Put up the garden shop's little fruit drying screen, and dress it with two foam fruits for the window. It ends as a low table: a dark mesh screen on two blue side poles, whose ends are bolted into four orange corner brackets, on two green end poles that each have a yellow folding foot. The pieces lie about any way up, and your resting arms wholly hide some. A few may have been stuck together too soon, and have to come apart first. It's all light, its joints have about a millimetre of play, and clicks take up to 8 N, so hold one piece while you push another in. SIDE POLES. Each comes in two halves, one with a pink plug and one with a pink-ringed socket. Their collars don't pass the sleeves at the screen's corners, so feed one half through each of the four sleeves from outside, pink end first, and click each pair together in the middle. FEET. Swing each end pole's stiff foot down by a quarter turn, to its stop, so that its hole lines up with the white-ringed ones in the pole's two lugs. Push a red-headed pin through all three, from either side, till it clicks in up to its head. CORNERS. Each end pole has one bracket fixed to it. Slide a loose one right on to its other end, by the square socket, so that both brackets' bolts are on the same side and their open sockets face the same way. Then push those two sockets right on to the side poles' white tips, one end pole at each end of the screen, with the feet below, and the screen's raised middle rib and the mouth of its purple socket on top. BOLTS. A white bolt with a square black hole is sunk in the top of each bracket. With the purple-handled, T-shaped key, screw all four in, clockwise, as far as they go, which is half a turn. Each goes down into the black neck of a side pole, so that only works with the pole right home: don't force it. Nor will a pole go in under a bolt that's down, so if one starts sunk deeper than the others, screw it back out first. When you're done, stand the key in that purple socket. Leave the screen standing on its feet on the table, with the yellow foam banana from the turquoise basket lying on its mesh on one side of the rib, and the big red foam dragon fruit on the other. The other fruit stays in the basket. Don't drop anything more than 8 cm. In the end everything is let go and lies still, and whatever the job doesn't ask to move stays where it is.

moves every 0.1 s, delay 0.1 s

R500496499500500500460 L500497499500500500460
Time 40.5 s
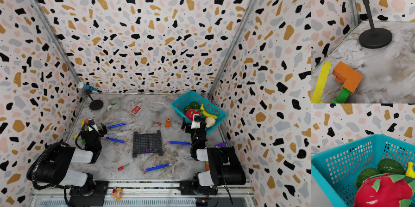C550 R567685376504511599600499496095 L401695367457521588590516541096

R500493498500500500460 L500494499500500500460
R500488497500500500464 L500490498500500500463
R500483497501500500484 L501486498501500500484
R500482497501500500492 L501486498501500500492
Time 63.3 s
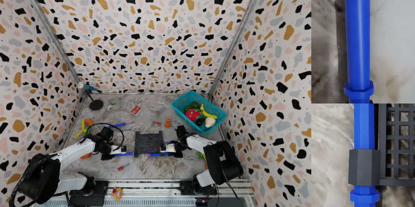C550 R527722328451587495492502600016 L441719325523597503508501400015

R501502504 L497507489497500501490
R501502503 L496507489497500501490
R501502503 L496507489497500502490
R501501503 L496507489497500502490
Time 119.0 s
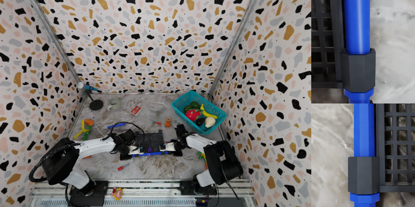C550 R527721330452588497492499600016 L467721325520598502508501400015

R507504497498501496490 L494501496
R506503496498501496490 L494501497
R506503497498501496490 L494501496
R506503498499501497490 L494501497
R505503498499501497490 L494501496
R505503497499501497490 L494501497
R505503497499501497490 L495501498
R505503498499501497490 L496501498
R505503498499500497490 L496501498
R499501498500501498490 L494499500500501501490
R493499497500502500490 L493497502501502500490
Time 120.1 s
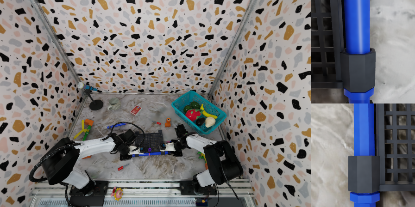C550 R527721329452588497492500600016 L467721325519598502508501400015

R485498493500504500490 L485496503500505500490
R478496491501506501490 L478495504501507500490
R471495488501509500490 L471495505501509499490
R470496487501510501490 L471496506501510499490
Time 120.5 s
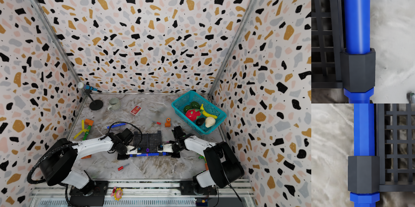C550 R521721327453588499497499600016 L461721325519598500503500400015

R477498490500509501490 L478496506502509499490
R481499490498509501490 L483497507502509499490
R483499490497508501490 L486497507502508499490
R484499490498507501490 L486497506502508500490
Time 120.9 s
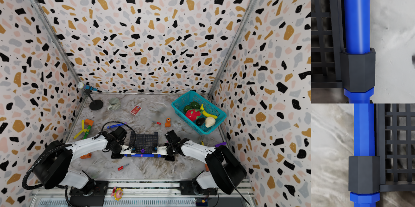C550 R514721324453588504505498600016 L453720327519598499495500400015

R487499491498506501490 L489498503501507499490
R489499491498505501490 L491498502501506499490
R490500492498504501490 L492499502501505499490
R491500491498504501490 L493499502501505499490
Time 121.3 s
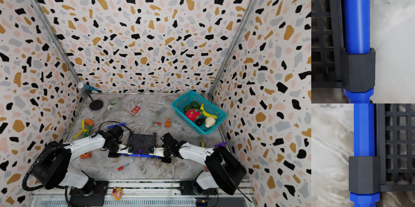C550 R510721322453588506508498600016 L450720327519598499491501400015

R491500491498504502490 L493499501501505499490
R493500492498503502490 L495499500500504499490
R494501493498502501490 L496500500500503499490
R494501493498502501490 L496500500500503499490
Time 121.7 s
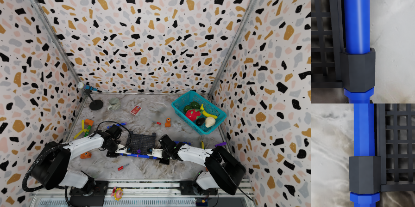C550 R508721321453588508511497599016 L448721328519598499489501401015

R496501493497501501490 L497500499
R497501494497501501490
R499501494497500501490
R499501494497500501490
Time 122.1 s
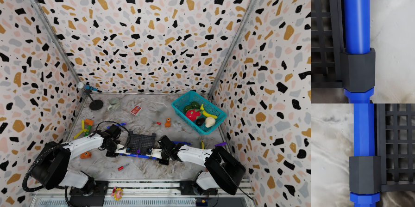C550 R508721321453588508512497599016 L447721328519598499488501401015

R499501494497500501490
R499501494497500501490
R499501495497500501490
R500501495
R500501496
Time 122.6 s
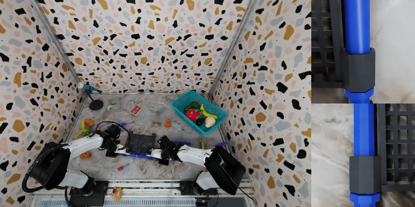C550 R507721320453588508513498599016 L447721328519598499487502401015

R500501497
R499500498
hold
hold
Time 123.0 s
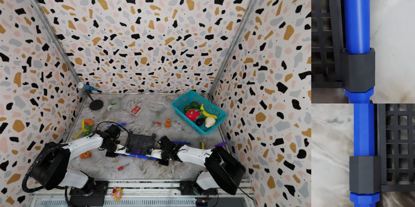C550 R507721320453588507513499599016 L447721328519598499486502401015

hold
hold
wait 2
R500500500500500500516 L501500501500500500516
R500500500500500500516 L501500501500500500516
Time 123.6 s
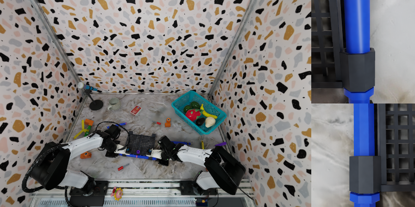C550 R508722320454589507514499599024 L446721327519598497486500401023

R499499501501500500513 L501500502500500500513
R495498497500497502500 L503500506
R496498497500497502500 L504500507503499498500
R496498497500497502500 L504500507503499498500
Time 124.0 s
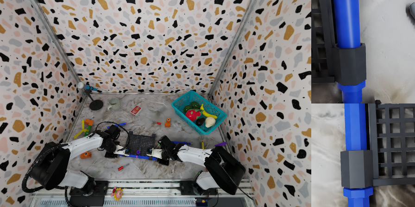C550 R509722321455589508516499599030 L446721326518598496486498401030

R499494497500497502500 L502493507503499499500
R501489498500497502500 L500487507503499499500
R503483497500497502500 L498480506503499499500
R503478498501496503500 L498474506
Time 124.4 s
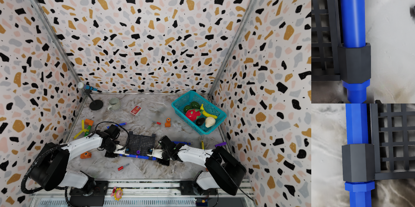C550 R512722319459591505517502599030 L446718328520598499487502401030

R500470500503495505500 L496470504
R497463504505495507500 L495468502
R502455516507495506507 L492469517498497498508
R508451527508495504507 L491471533497493495508
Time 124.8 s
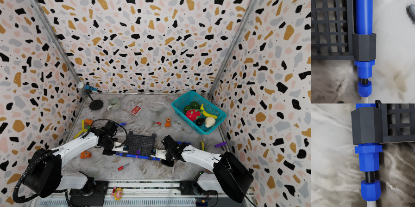C550 R517717318461592505518503598034 L444710329521598501488503401033

R520450540508495500500 L488479550496490492505
R530453544508493497500 L487487555496489490500
R541461543506491495500 L482493556496489489500
R547470539504489493500 L480495556498489488500
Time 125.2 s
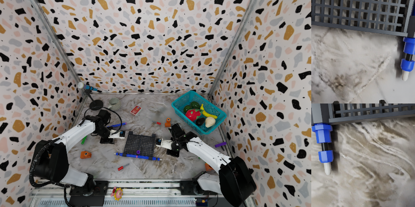C550 R532705333469595509523498597037 L436704351529596503507501400037

R552481532502488493500 L475497555500490487500
R554488529502487494500 L471499553501490487500
R556496524502486496500 L468501549501491487500
R556501522502486497500 L467502546502491488500
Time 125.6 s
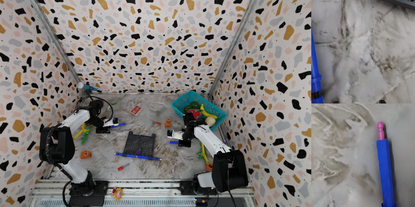C550 R553705341478598502522503598037 L423705368538592510523501403037

R547502517503486499500 L473502536502493489500
R538501515504486500500 L478502528502495491500
R519496514507487501500 L491501516501499493500
R506492515508489502500 L500500509501501495500
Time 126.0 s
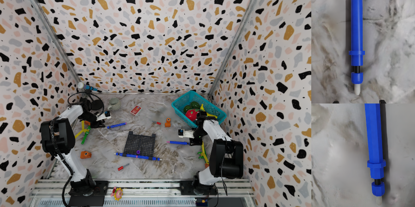C550 R566708342480598497517507598037 L414706376542589515530501405037

R497490515508491502500 L505499503500502496500
R495490515508493503500 L506499502500501497500
R495490516508495503500 L505499502500501497500
R495490515508496503500 L505499502500501497500
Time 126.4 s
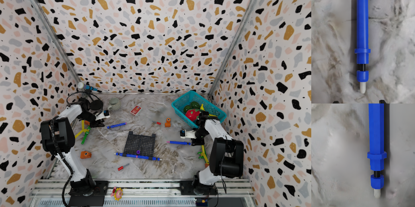C550 R566707342481598497512505599037 L415706376544589515529501404037

R495492514507497503500 L504500502
R495494510505498503500 L503500502
R495496508504499502500
R496497505503499502500
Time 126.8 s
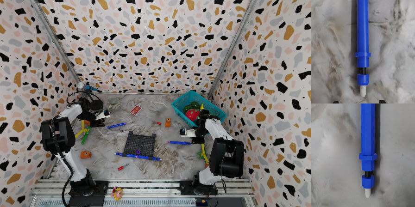C550 R566706344479598500510502599037 L415706377546588515529501404037

R498498503
R499499501
hold
hold
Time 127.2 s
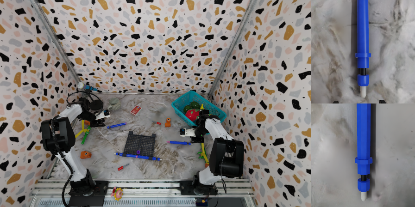C550 R565706345478597502509500600037 L416706377546588515529501404037

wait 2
R499509500 L503510501
R498519500 L506520502
R496528499 L509528502
R496531497 L511532499
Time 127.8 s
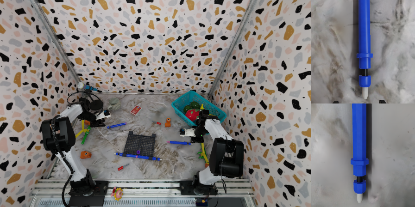C550 R564709346478597504508498600037 L417710377546588514528501404037

R497528498 L511528499
R497525499 L509522501
R497523499 L508518502
R496521498498502500500 L508517501
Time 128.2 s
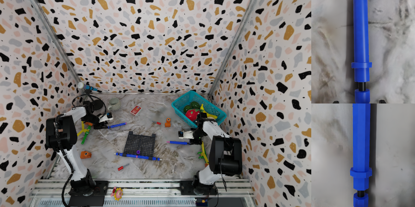C550 R564714346478597504508497600037 L418715378546588514528501404037

R497520497497502500500 L508516499
R497517496497502500500 L507514498
R498517496497502500500 L506513497
R497517495496502500500 L506514497
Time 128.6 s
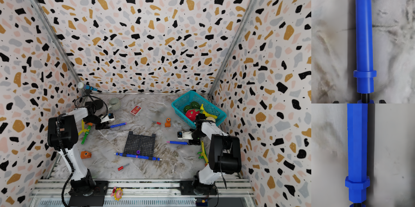C550 R563717347478597505508496600037 L420718379546587515528502404037

R497518494496502500500 L507515497
R498516494496502500500 L506513496497499500500
R499513493496502500500 L505510495497499501500
R499511493496502500500 L503507495
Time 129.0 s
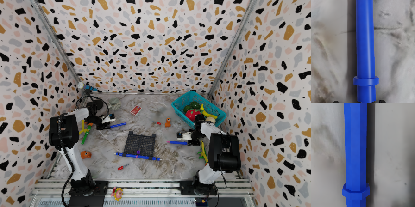C550 R562719347478597506509496600037 L421720379546587514528501404037

R499510493496501500500 L503506496
R499510492495501500500 L502506496
R499510492495501500500 L502506496
R499509492496501500500 L501506496
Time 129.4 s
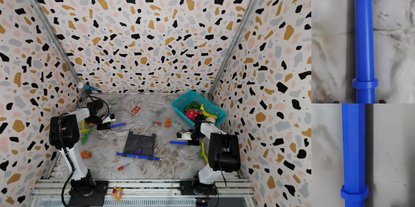C550 R562720347478597504509498600037 L422720379546587514528501404037

R500505495 L500505496
R501502498 L499503498
L498502499
hold
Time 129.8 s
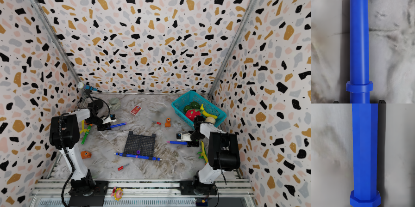C550 R562722345478597502510500600037 L422722378546588513529499404037

hold
hold
hold
hold
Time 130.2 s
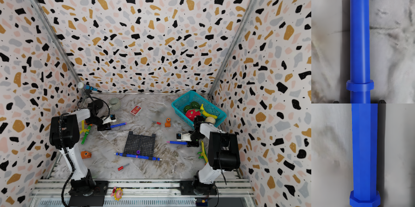C550 R562722345478597502510500600037 L422722378545588513529499404037

R501500500500500499470 L500499500500500499469
R501500500500500499470 L500499500500500499469
R501500500500500499485 L500499500500500499485
R501499500500500500492 L500499500500500499493
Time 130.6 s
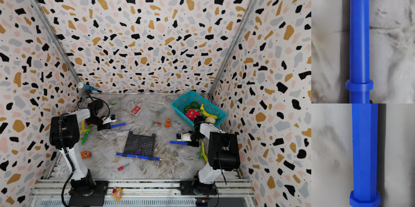C550 R562722345478597502510500600015 L422722378545588513529499404015

R501500500500500500492 L501499500500500499493
R501500500500500500492 L501499500500500500493
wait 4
R500493500 L500492500
R501486501 L499485501
R500478501 L499476501501501500490
R499471503 L498467503502502501490
